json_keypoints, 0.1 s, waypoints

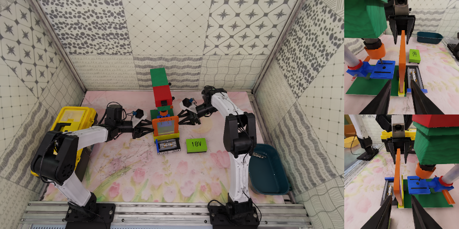R 391 -76 166, -18 89 -41, 98 19 -3, 40. L 357 69 149, 23 -92 -32, -97 -24 0, 39. Camera -120 -50 883, 60 2 -80, 2 -100 0
{"right": {"points": [412.8, -183.7, 215.5, 361.8, -82.0, 166.9, 420.5, -70.9, 165.4]}, "left": {"points": [329.1, 179.1, 187.6, 327.9, 61.7, 148.7, 385.5, 76.1, 148.8]}}

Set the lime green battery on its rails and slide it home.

{"right": {"points": [411.8, -223.7, 226.6, 359.6, -121.4, 180.2, 419.9, -109.6, 179.1]}, "left": {"points": [290.9, 209.3, 152.0, 297.0, 94.2, 108.5, 350.1, 110.5, 108.3]}}
